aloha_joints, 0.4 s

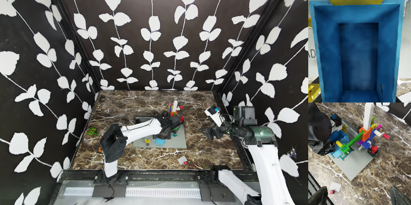R joints 2 53 72 -72 -31 -33, 202 -214 304, 51 53 -68, 71 -71 -2, 87. L joints -58 106 84 -61 -12 -57, 226 9 115, 24 1 -97, 0 -100 -1, 62. Camera -124 59 883, 63 0 -77, 1 -100 1
[-1.012, 1.844, 1.469, -1.071, -0.218, -0.991, 0.67, 0.040, 0.926, 1.259, -1.264, -0.533, -0.581, 0.94]

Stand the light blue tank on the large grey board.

[-1.013, 1.829, 1.380, -0.987, -0.225, -0.990, 0.23, 0.040, 0.926, 1.259, -1.264, -0.533, -0.581, 0.95]
